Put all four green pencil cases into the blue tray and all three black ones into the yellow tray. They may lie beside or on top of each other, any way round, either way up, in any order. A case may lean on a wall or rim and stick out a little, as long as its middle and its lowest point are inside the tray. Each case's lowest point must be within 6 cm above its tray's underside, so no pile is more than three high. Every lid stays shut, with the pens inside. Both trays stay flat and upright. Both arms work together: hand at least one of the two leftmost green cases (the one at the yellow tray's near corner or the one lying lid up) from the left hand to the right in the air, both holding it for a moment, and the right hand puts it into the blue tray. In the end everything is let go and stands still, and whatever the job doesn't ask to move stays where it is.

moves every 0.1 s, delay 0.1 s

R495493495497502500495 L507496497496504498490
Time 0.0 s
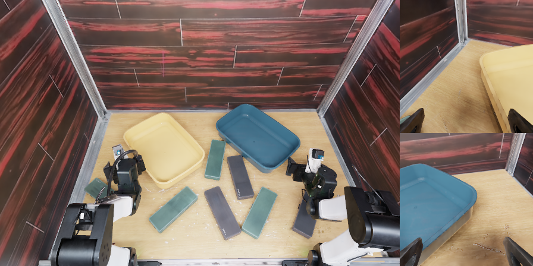C550 R598696378502527596599511495095 L418690371454531583588505547095

R491485490494504500495 L514492493493509497490
R484477484491506500500 L524487490490514495495
R483477480487508500500 L530484489488517495500
R482490475482510501500 L536491488484519495500
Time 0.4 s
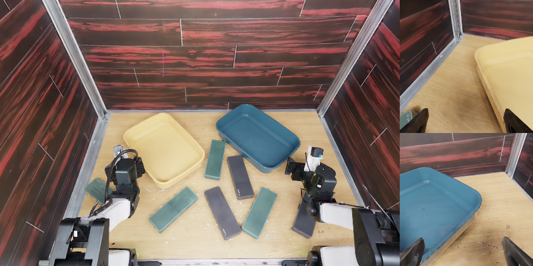C550 R594688375503528596599510494091 L422687369461538584592505540085

R483502470478512501500 L538500485480520496500
R483513465476513501500 L539506482478521497500
R484516463476515500500 L538507480478521498500
R486515463478516500500 L538505480479521499500
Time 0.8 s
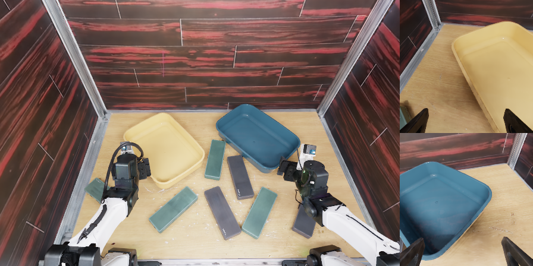C550 R583683368506542591599510488091 L432685366479552583598505521085

R488514463481516500500 L538503479480521499500
R490514463482517500500 L538501479481521500500
R490514463484517500500 L537500479481521501500
R489514465484517500500 L536500479482520502500
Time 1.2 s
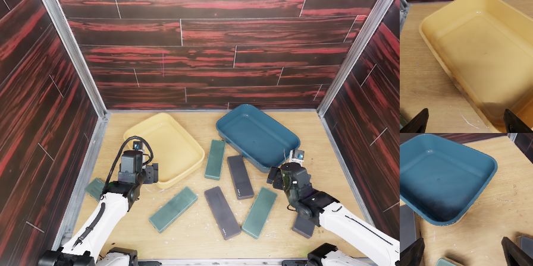C550 R575686359512556582598508480091 L442687361495566575600505503085

R489516465485517500500 L535501479481520503500
R489516466486517501500 L535504478481520505500
R489515466486517501500 L534504477481520506500
R489515467487517502500 L533502477482520506500
